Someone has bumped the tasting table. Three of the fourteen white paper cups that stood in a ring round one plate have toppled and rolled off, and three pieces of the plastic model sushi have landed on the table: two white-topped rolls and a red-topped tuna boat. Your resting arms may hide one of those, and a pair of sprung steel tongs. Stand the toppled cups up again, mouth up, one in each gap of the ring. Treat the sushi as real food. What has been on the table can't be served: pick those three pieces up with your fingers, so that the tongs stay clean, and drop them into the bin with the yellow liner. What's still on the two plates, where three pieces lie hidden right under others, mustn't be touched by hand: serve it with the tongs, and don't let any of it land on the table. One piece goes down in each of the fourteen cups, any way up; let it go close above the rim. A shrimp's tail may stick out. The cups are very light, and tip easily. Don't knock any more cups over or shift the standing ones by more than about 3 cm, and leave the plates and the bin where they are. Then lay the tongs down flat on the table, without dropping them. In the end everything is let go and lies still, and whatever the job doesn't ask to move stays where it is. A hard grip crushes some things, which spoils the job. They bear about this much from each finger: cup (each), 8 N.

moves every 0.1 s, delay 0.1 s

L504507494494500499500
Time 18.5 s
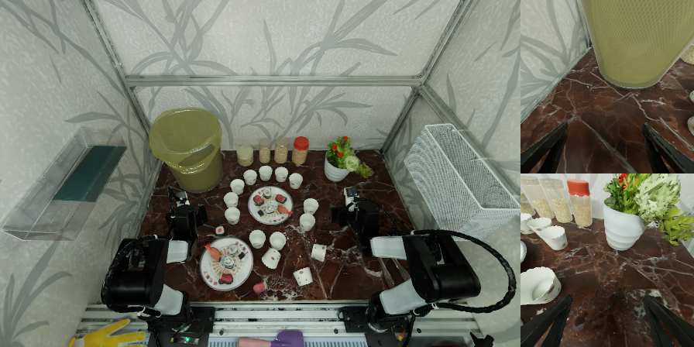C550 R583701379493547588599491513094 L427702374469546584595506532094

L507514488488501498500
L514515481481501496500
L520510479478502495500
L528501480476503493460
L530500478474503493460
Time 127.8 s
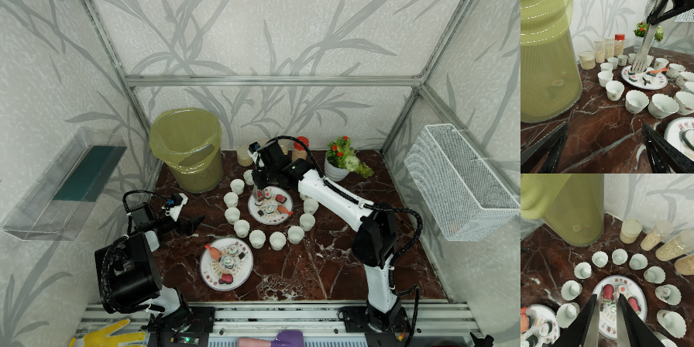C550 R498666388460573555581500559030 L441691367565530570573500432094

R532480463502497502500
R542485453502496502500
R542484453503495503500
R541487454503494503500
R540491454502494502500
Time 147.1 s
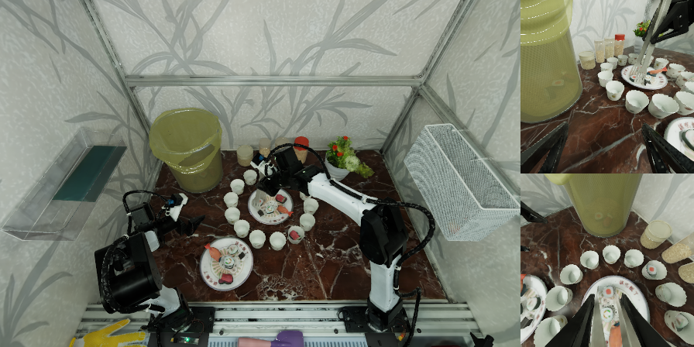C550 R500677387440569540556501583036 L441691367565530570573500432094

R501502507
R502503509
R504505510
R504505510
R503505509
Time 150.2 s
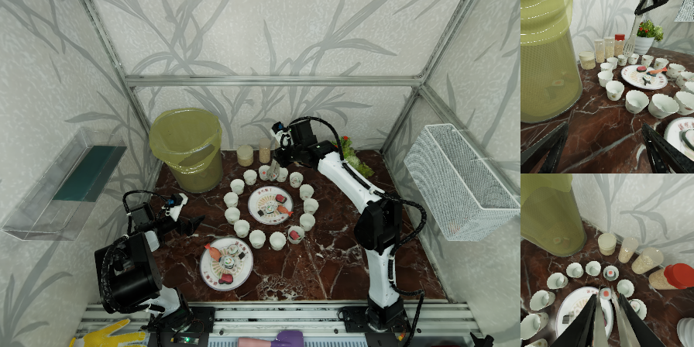C550 R518662414457566562582500557030 L441691367565530570573500432094

R528497531502519501500
R518502520502513501500
R511504513503508501500
R508510507502505501500
R507517503500504500500
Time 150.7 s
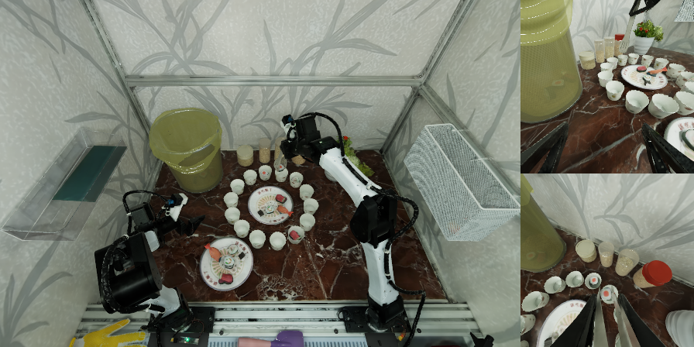C550 R524664422464564568589500547030 L441691367565530570573500432094

R507513501499504500500
R506501501501504500500
R505493502503504501500
R505494501502503501500
R505495500501503500500
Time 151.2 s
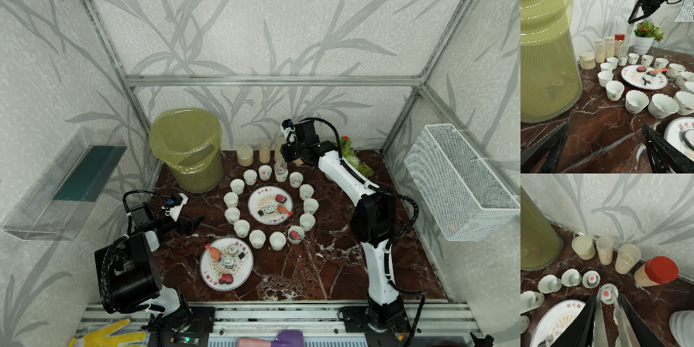C550 R525668423465565567589500546030 L441691367565530570573500432094

R505495499501503500500
R505494499501503500500
R504494499
R503491499
R502490499
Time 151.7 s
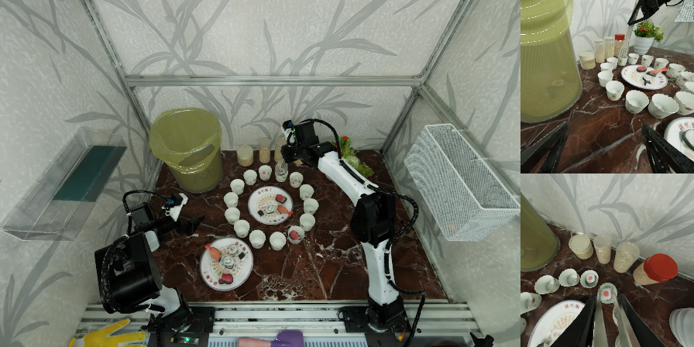C550 R526670423467566568590500544030 L441691367565530570573500432094

R501490499
R501491499
R500492499
R500496499
hold
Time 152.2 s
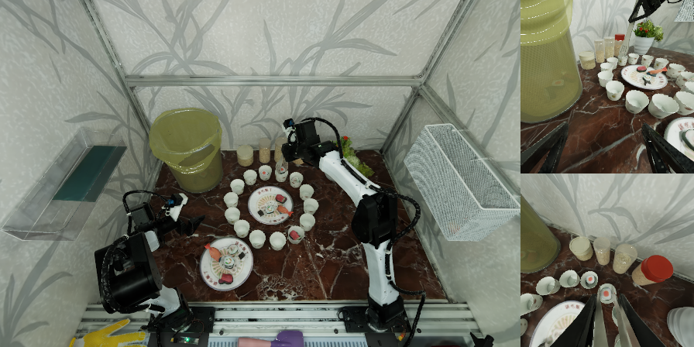C550 R526667423467565569590500543030 L441691367565530570573500432094

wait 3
R500504501
R501506503
R501506503
R501505502
R500506502
R499506501
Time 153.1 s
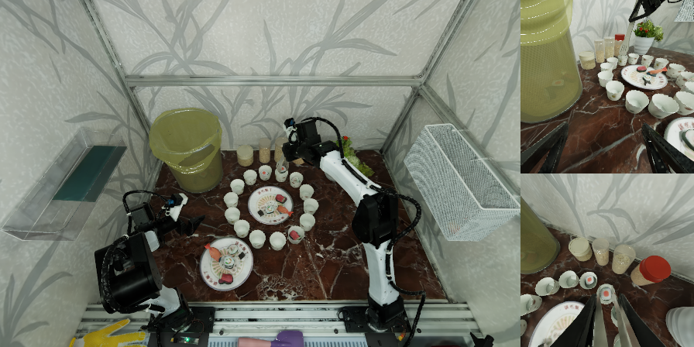C550 R527667423467565569590500543030 L441691367565530570573500432094

R498504501500499500514
R498504501500499500505
R498504501
R499504500500499500495
R499504500
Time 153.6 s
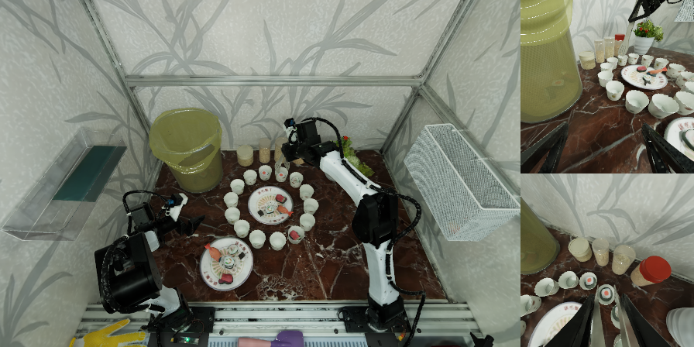C550 R527667423467564570590500543036 L441691367565530570573500432094

R500504500
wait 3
R500496497498500499500
R500491495497499499500
R498484493497497499495
R495481492498494499495
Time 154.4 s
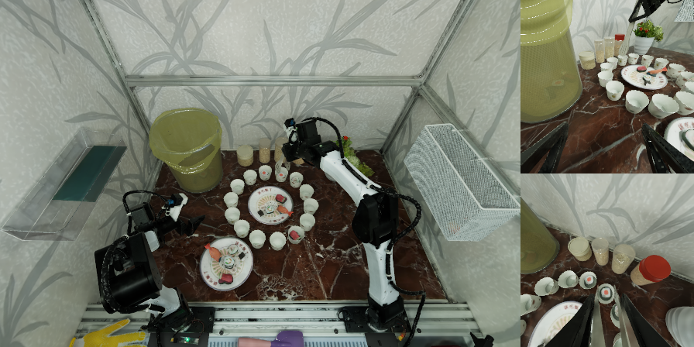C550 R527665423467564569590500543034 L441691367565530570573500432094

R490489485498487498495
R486497479498480498500
R485504470497475497500
R486503464498472497500
R487499459498470497500
